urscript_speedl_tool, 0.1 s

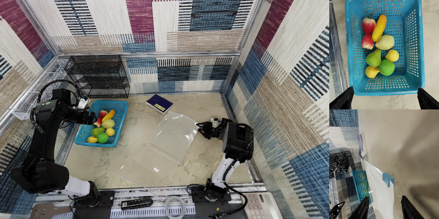R 215 843 504, -69 44 58, 31 90 -32, 46. L -431 632 436, 6 91 41, 99 0 -14, 92. Camera 883, -2 79 62, 100 2 0

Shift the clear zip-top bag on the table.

speedl(in_tool([-0.004, -0.003, 0.026, 0.00, 0.00, 0.00]), a=5) # right
rq_move(127) # right
speedl(in_tool([0.000, 0.000, 0.000, 0.00, 0.00, 0.00]), a=5) # left
rq_move(0) # left
